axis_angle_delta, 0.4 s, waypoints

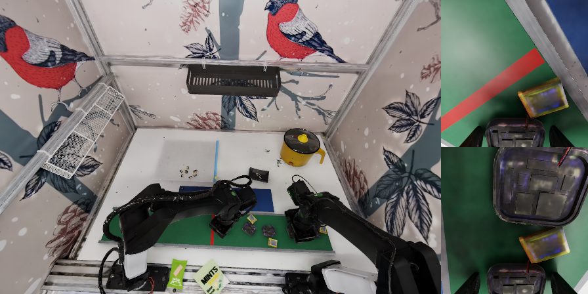R 172 -255 41, 0 0 -100, -98 -20 0, 64. L 176 12 40, 0 1 -100, 79 -61 -1, 64. Camera -82 29 809, 66 2 -75, 4 -100 1

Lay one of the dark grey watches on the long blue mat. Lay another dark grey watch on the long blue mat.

right gripper: 4.6
left position: 0.0 0.0 0.0; rotation: -0.96 0.29 0.01 0.2; gripper: 4.6
